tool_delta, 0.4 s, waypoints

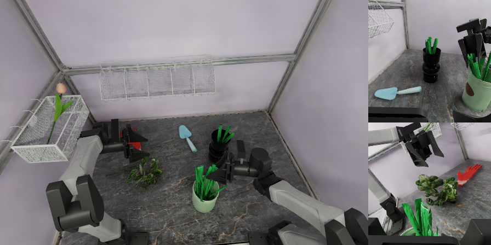R 92 680 310, -98 10 17, 20 45 87, 40. L -173 636 413, 95 18 26, 27 -2 -96, 74. Camera 858, -1 75 66, 100 2 0

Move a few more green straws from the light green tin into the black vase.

R515500503501503495502 L500500500500500500499
